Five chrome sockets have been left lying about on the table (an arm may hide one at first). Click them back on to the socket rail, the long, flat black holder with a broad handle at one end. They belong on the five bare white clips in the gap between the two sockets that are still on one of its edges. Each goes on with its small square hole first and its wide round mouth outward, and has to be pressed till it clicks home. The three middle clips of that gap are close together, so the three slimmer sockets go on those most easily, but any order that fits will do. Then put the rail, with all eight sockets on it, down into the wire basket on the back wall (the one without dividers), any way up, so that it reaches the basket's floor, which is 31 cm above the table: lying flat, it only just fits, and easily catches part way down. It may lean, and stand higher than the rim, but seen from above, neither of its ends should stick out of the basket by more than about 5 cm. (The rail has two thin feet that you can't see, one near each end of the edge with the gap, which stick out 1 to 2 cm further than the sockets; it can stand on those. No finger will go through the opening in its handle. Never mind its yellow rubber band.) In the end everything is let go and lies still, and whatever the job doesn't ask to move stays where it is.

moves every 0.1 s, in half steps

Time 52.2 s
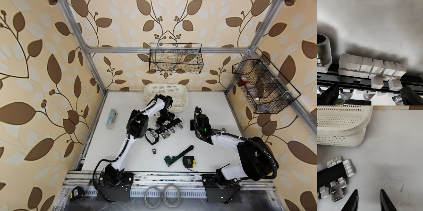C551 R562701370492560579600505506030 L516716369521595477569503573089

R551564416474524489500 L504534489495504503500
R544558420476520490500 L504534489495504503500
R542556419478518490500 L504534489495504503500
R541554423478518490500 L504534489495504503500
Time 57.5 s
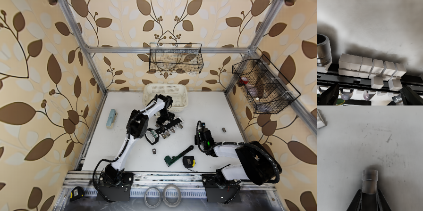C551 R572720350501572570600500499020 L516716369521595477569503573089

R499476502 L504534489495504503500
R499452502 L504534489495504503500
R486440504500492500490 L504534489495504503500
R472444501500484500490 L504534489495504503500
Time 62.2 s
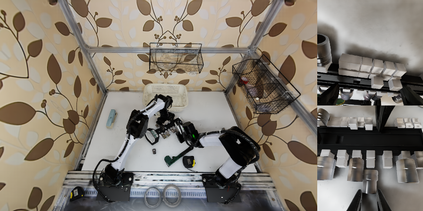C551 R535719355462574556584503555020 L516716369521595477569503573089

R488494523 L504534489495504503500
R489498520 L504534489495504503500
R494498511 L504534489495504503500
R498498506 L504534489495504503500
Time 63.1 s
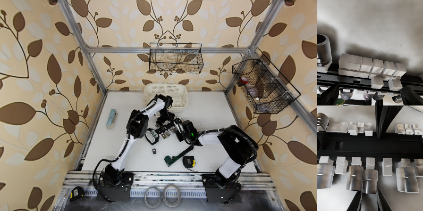C551 R534719357462574555583502555020 L516716369521595477569503573089

R495498503 L504534489495504503500
R495498503 L504534489495504503500
R497498503 L504534489495504503500
R499498504 L504534489495504503500
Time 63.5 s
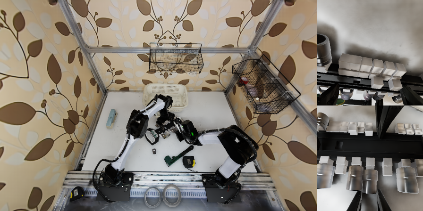C551 R534719357462574555583502556020 L516716369521595477569503573089

R499498504 L504534489495504503500
R497498503 L504534489495504503500
R497498503 L504534489495504503500
R497498503 L504534489495504503500
R499498504 L504534489495504503500
R499498504500500500514 L504534489495504503500
R499498504500500500512 L504534489495504503500
R497498503502500501509 L504534489495504503500
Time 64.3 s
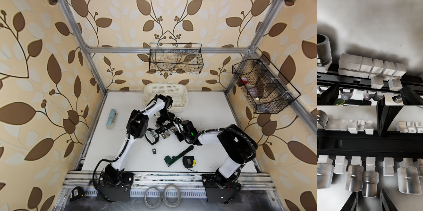C551 R534720357462575554583502556031 L516716369521595477569503573089

R499492504 L504534489495504503500
R500492506 L504534489495504503500
R500490506 L504534489495504503500
R504490501 L504534489495504503500
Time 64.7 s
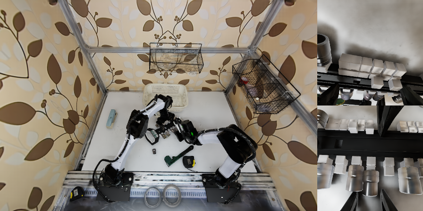C551 R534720357462575553583502556031 L516716369521595477569503573089

R506490496 L504534489495504503500
R510488491 L504534489495504503500
R511488487 L504534489495504503500
R511492485502506501500 L504534489495504503500
R515502482500510500500 L504534489495504503500
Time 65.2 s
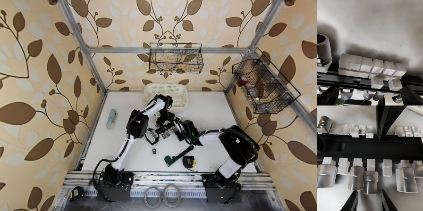C551 R534718357460573555583502556031 L516716369521595477569503573089

R515508482499510497500 L504534489495504503500
R515510482497508497500 L504534489495504503500
R513506487499506497500 L504534489495504503500
R512504489 L504534489495504503500
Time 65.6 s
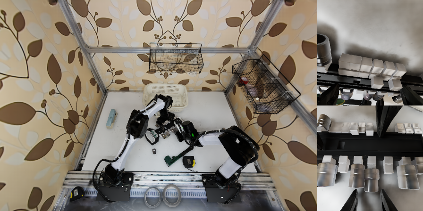C551 R534719357461573556584503554031 L516716369521595477569503573089

R513504487 L504534489495504503500
R513506487 L504534489495504503500
R510504489 L504534489495504503500
R506502494 L504534489495504503500
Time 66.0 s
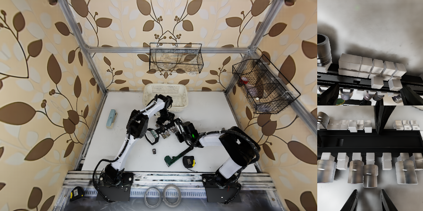C551 R535719356462573557585503553031 L516716369521595477569503573089

R504502495 L504534489495504503500
R504504495 L504534489495504503500
R504506495 L504534489495504503500
R503504497 L504534489495504503500
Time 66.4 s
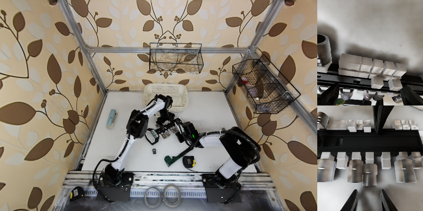C551 R535719355463573557585502553031 L516716369521595477569503573089

R501504498 L504534489495504503500
R501502498 L504534489495504503500
L504534489495504503500
L504534489495504503500
L504534489495504503500
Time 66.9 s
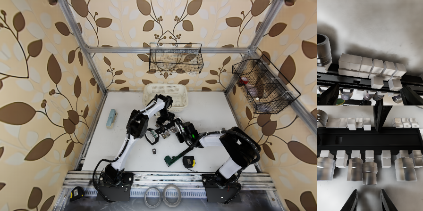C551 R535719355463574556585502553031 L516716369521595477569503573089

L504534489495504503500
L504534489495504503500
R499500504500500500476 L504534489495504503500
R497500508500500500476 L504534489495504503500
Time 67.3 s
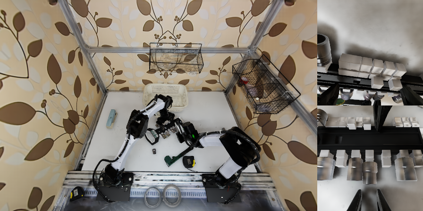C551 R535719355463574556585502553013 L516716369521595477569503573089

R494498511500500500487 L504534489495504503500
R490494516 L504534489495504503500
R490494516 L504534489495504503500
R490494518 L504534489495504503500
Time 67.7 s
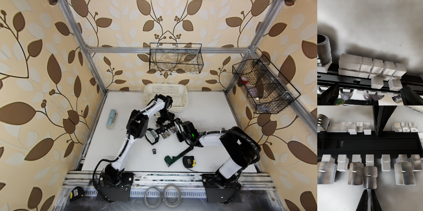C551 R534718356463574557585502553004 L516716369521595477569503573089

R492498516 L504534489495504503500
R493500515 L504534489495504503500
R493500515 L504534489495504503500
R493500515 L504534489495504503500
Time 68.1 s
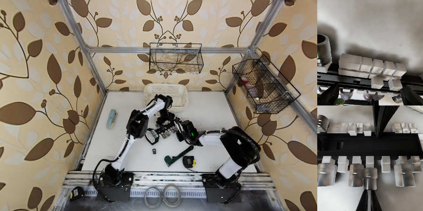C551 R534718356464575556585502553004 L516716369521595477569503573089

R494502513 L504534489495504503500
R493500515 L504534489495504503500
R493500515 L504534489495504503500
R494500513 L504534489495504503500
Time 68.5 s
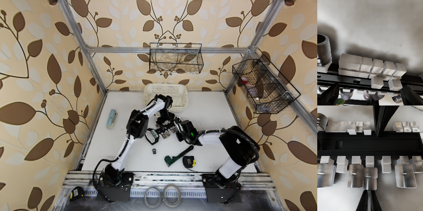C551 R534718357464576555585502553004 L516716369521595477569503573089

R492496510 L504534489495504503500
R492492510 L504534489495504503500
R492490510 L504534489495504503500
R493490508 L504534489495504503500
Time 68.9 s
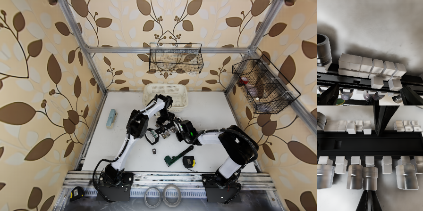C551 R534719357464576554585502553004 L516716369521595477569503573089

R493490508 L504534489495504503500
R497496501 L504534489495504503500
R499496502 L504534489495504503500
R499496502 L504534489495504503500
R499496502 L504534489495504503500
R499496502 L504534489495504503500
R497496501 L504534489495504503500
R499496502 L504534489495504503500
R499496502 L504534489495504503500
R499496502 L504534489495504503500
R497496501 L504534489495504503500
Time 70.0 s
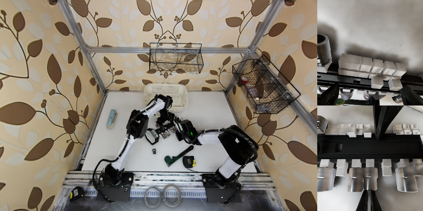C551 R533718358464575555585502553004 L516716369521595477569503573089

R505480491502500501540 L504534489495504503500
R515462482502500501540 L504534489495504503500
R537452477502502501525 L506534489495504503500
R556458466496500501500 L508534490496504501500
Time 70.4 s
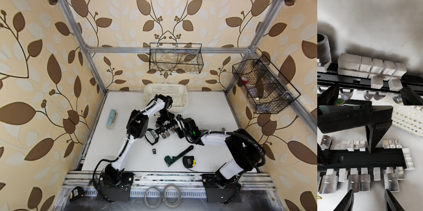C551 R535708360461567563586502551044 L515716369520595476569504573089

R589502460486504491500 L508534490
R611538457477506486500 L508534490496504501500
R611558453473506485500 L508534490
R576556450473500487500 L508534490
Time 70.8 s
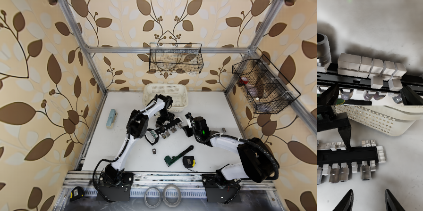C551 R550705361466566567590501544044 L515716369520595476569504573089

R569550451476498490500 L508534490496504501500
R575544453478498490500 L507534492
R590546452477502492500 L508534490
R568544453477500492500 L508534490
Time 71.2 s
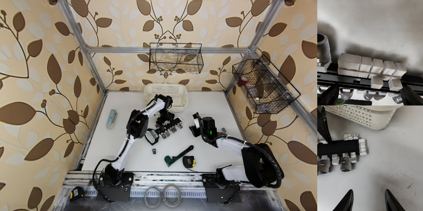C551 R563705361470566569592499540044 L515716369520595476569504573089

R560544453477498494500 L508534490
R563548451474496496500 L507534492
R580548451476500496500 L508534490
R557548450475498498500 L508534490
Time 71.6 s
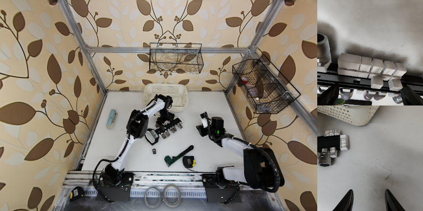C551 R575705362475566571593497535044 L515716369520595476569504573089

R548546446475496500500 L508534490
R551546448474496502500 L508534490496504501500
R570544450476500502500 L507534492
R546542452476498502500 L507534492
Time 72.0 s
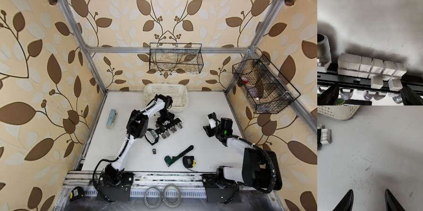C551 R588706361480566572595495531044 L515716369520595476569504573089

R537540453477494505500 L508534490496504501500
R540540456477494507500 L508534490
R562540460476500509500 L508534490
R538538462476498509500 L508534490496504501500
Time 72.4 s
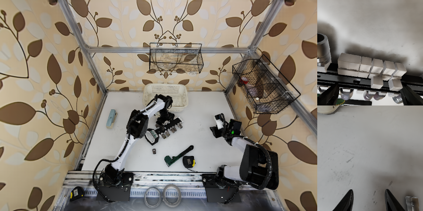C551 R600707360484567573596493527044 L515716369520595476569504573089

R530534466479494512500 L508534490
R533534465479494512500 L507534492
R548534465478498514500 L508534490496504501500
R530532466480498514500 L507534492
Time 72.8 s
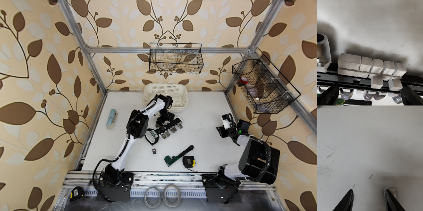C551 R612707360487567573597492524044 L515716369520595476569504573089

R515532467480496516500 L507534492
R507534466482494517500 L508534490
R506534468479496518500 L508534490
R503532467481498519500 L505534491
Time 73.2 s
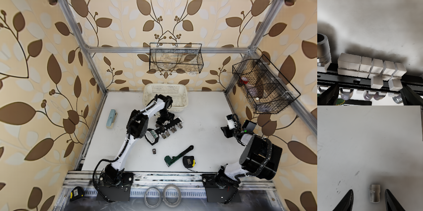C551 R619707360489567574597491523044 L515716369520595476569504573089

R494532468481496519500 L507534492
R487532468481496519500 L507534492
R485534470480496521500 L508534490496504501500
R485532470480496521500 L508534490
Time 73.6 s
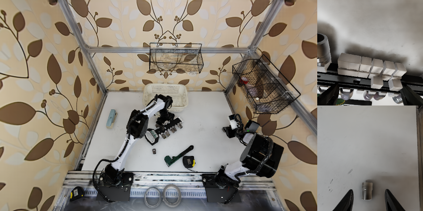C551 R623707360490567574597490522044 L515716369520595476569504573089

R485530470480498521500 L508534490496504501500
R485530470480498521500 L507534492
R476532471482496521500 L508534490
R470534469482496523500 L507534492
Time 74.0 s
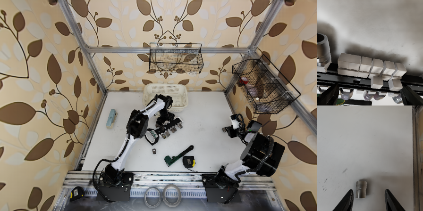C551 R625707360490567574597490522044 L515716369520595476569504573089

R466534470482496523500 L508534490
R466532470482496521500 L508534490
R466532470480496521500 L507534492
R468532470480496521500 L508534490496504501500
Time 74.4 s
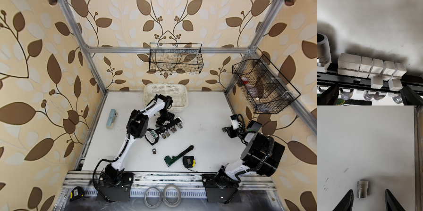C551 R624708359489567573597491523044 L515716369520595476569504573089

R470530471481498519500 L508534490
R475524475484498518500 L508534490
R481516481487500513500 L507534492
R486512485490500509500 L507534492
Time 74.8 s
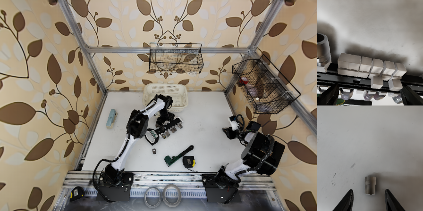C551 R622710357484570569597498524044 L515716369520595476569504573089

R491508489494500506500 L508534490
R496504494 L508534490
L508534490496504501500
L508534490
